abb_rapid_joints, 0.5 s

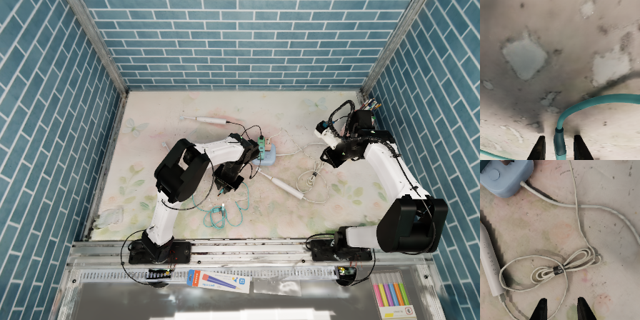R joints -1 78 60 -52 -15 -36, 296 -267 145, 33 25 -91, 61 -80 0, 25. L joints -44 121 83 -70 -4 -13, 228 99 16, -18 28 -94, -55 -82 -14, 24. Camera -157 50 930, 49 -2 -87, -2 -100 1
T_ROB_R: MoveAbsJ [-1.4,77.5,60.1,-52.3,-15.0,-36.2], vmax, fine, tool0;
T_ROB_R: g_MoveTo 24.7;
T_ROB_L: MoveAbsJ [-43.8,121.5,82.7,-69.7,-4.4,-12.6], vmax, fine, tool0;
T_ROB_L: g_MoveTo 24.0;

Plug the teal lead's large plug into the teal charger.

T_ROB_R: MoveAbsJ [-0.8,76.8,59.2,-51.4,-15.0,-35.5], vmax, fine, tool0;
T_ROB_R: g_MoveTo 24.1;
T_ROB_L: MoveAbsJ [-43.9,120.7,83.5,-71.6,-4.1,-12.8], vmax, fine, tool0;
T_ROB_L: g_MoveTo 0.0;
